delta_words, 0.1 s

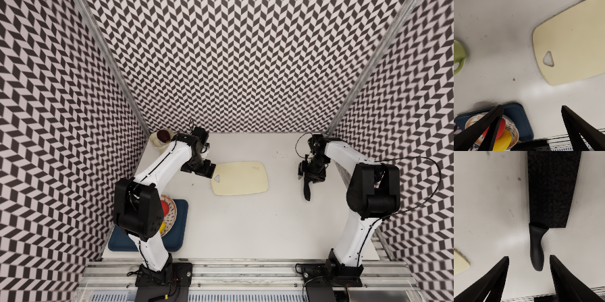R 382 734 416, -2 100 -5, 94 0 -33, 61. L -123 658 405, 3 99 14, 96 1 -28, 88. Camera 794, -1 78 63, 100 1 0

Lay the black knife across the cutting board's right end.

R right 5 up 15 near 1 tipaway 2 ccw 1 tipright 1 open 1 L left 5 up 13 near 8 tipaway 1 ccw 1 open 1
